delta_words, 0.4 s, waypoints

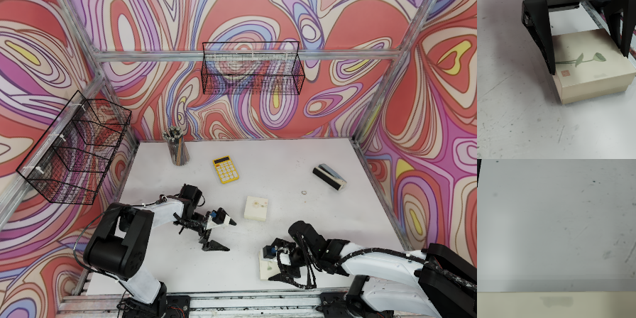R 101 809 234, -71 70 0, 0 0 100, 86. L -39 757 312, 89 40 -23, -25 0 -97, 90. Camera 845, -1 75 66, 100 1 0

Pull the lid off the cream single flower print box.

R left 3 up 30 away 16 tipaway 4 tipleft 5 close 3 L right 5 down 2 away 1 tipaway 0 open 1
